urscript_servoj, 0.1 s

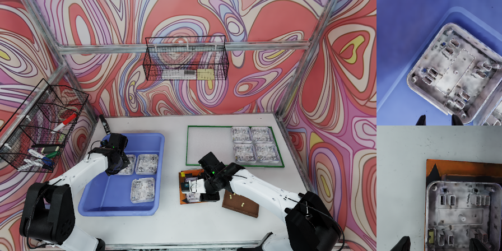R joints 38 83 53 -40 -14 -56, 223 -80 92, 12 39 -91, 98 7 16, 52. L joints -10 92 61 -38 -18 -42, 357 295 90, 37 25 -89, 59 -81 2, 23. Camera -100 -44 873, 66 1 -75, -1 -100 -3
servoj([0.6675, 1.4552, 0.9335, -0.6996, -0.2416, -0.9782]) # right
rq_move(112) # right
servoj([-0.1692, 1.6115, 1.0707, -0.6651, -0.3069, -0.7314]) # left
rq_move(191) # left

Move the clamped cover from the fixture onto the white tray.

servoj([0.6675, 1.4552, 0.9323, -0.6983, -0.2427, -0.9782]) # right
rq_move(109) # right
servoj([-0.0551, 1.5872, 1.0579, -0.6786, -0.0092, -0.0530]) # left
rq_move(190) # left
